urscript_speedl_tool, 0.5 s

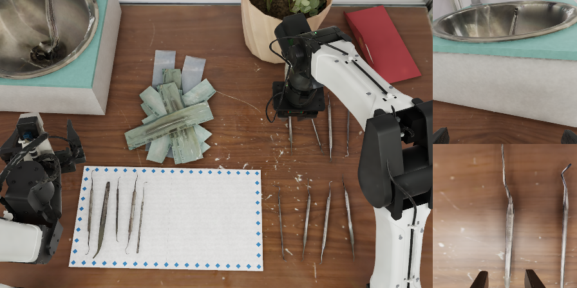R 175 813 419, 0 100 -1, 100 0 -1, 32. L -331 753 354, -23 21 95, 97 10 21, 92. Camera 850, 1 92 40, 100 -1 0

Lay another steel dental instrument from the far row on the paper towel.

speedl(in_tool([-0.001, 0.000, 0.026, 0.00, 0.00, 0.00]), a=5) # right
rq_move(165) # right
speedl(in_tool([0.000, 0.000, 0.000, 0.00, 0.00, 0.00]), a=5) # left
rq_move(0) # left
